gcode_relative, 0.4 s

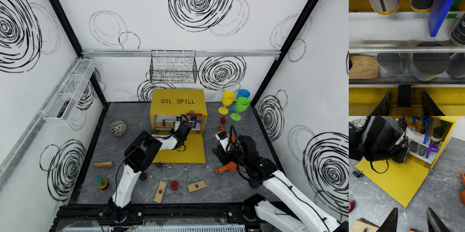R 254 -162 194, 65 44 -62, 57 -82 0, 42. L 466 22 33, 77 0 -64, -1 -100 -1, 41. Camera -119 63 901, 64 -2 -77, -1 -100 1

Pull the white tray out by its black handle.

T1 G91 G1 X0.0 Y0.0 Z0.0 A0.0 B0.0 C0.0 S42.2
T2 G91 G1 X0.3 Y0.7 Z0.0 A0.0 B0.0 C0.0 S39.8
